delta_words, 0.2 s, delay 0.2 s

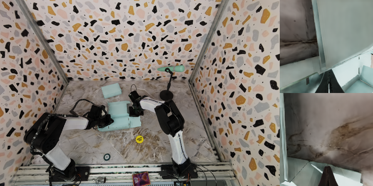R -38 841 509, -28 95 15, 95 26 15, 0. L -190 843 459, 50 76 41, 81 -58 9, 0. Camera 858, 1 75 66, 100 -1 0

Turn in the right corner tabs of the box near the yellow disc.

R left 21 up 7 near 17 tipaway 2 cw 1 tipleft 1 L left 4 down 10 near 9 tipnear 3 tipleft 2
